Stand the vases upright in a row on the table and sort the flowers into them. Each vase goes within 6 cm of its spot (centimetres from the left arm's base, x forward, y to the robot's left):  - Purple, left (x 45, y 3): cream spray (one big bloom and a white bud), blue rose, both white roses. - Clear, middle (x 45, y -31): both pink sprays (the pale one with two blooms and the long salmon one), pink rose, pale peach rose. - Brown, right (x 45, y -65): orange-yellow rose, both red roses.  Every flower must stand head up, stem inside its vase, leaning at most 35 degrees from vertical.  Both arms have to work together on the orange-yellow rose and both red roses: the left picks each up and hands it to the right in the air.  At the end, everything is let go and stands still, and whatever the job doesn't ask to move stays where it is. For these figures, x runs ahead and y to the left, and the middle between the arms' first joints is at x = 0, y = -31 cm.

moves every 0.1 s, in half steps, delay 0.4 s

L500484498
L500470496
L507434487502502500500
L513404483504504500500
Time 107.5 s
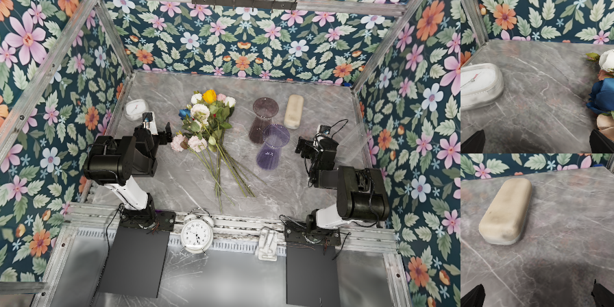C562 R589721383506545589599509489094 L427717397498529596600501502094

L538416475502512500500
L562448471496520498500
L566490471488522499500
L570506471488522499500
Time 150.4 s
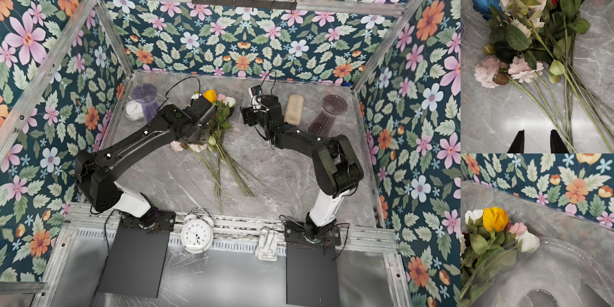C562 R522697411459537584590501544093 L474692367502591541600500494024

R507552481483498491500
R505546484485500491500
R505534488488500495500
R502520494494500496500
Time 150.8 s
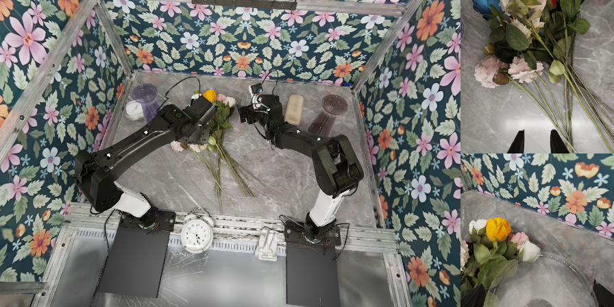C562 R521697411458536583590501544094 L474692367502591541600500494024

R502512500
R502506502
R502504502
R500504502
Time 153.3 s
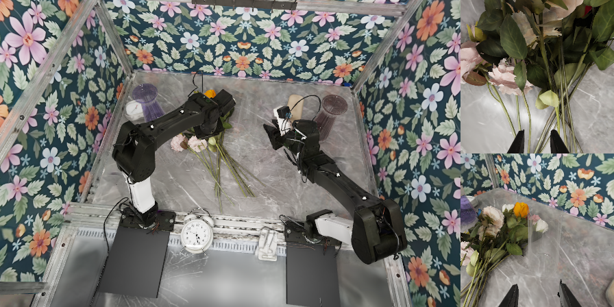C562 R541685376445530578582502557036 L482707381489596526591500540024

R533468423509478509500 L505528518492472497500
R519472436507480508500 L503524514492478499500
R512476439504478506500 L500520506494484498500
R510484443502478506500 L498512500496490498500
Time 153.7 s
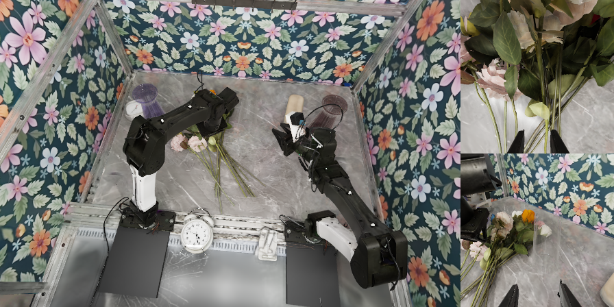C562 R546680369440523576579502562036 L483711384487597522587500550024

R516484445502482506500 L496510500496492498500
R510480447504482506500 L496512500496492500500
R505486454502482506500 L496514500496494500500
R501492462498484504500 L496514500496494500500
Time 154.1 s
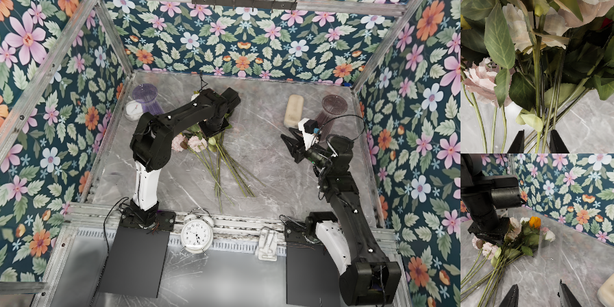C562 R552675361434517573575501567036 L484715386486597519583501556024

R502496468498488504500 L496512500496494500500
R500494470498488504500 L496510498496494500500
R502492472500490504500 L494510498
R504492474498492504500 L494508498
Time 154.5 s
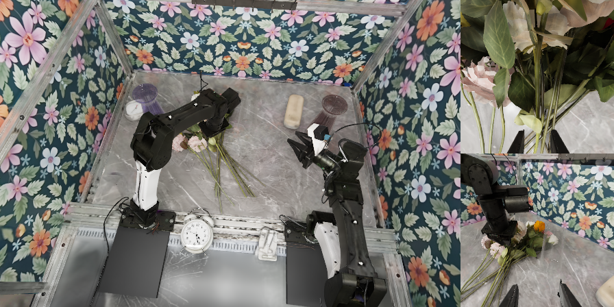C562 R554671355430512571571499570036 L485716386486597519582500558024

R504492474498492504500 L494508498
R500494478498494502500 L496506498
R497494484498494502500 L496504496
R495494488
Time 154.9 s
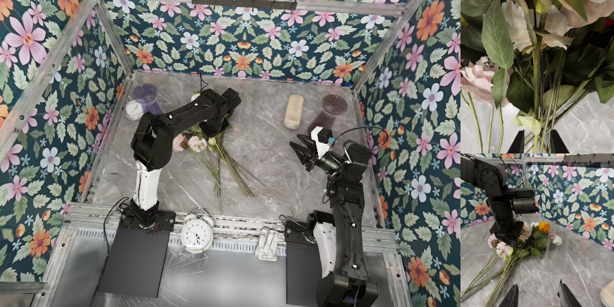C562 R556670352428511568569500573036 L485716386486597519581500558024

R497494490 L498498498
R499494492 L498498498
R499494492
R500494494
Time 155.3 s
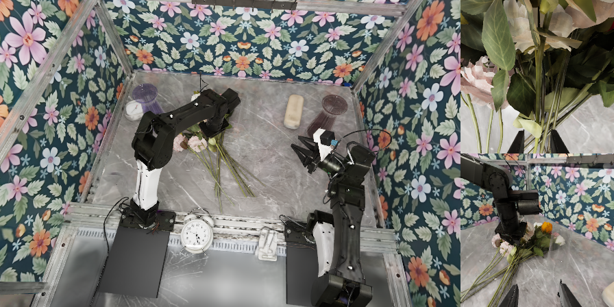C562 R556670350426510567567500574036 L484717386486597518580501560024

R500492496
R500492498
R502492500
R500492500
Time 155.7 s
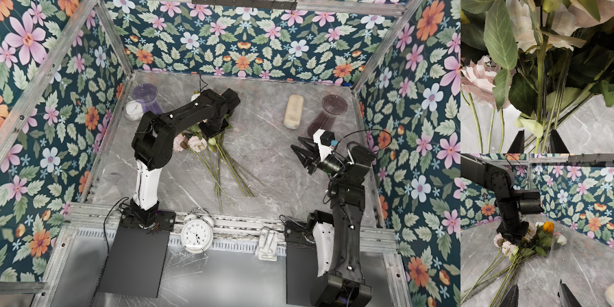C562 R556670349426511566566502575036 L484717386485598517580502560024

R500496500
hold
hold
hold
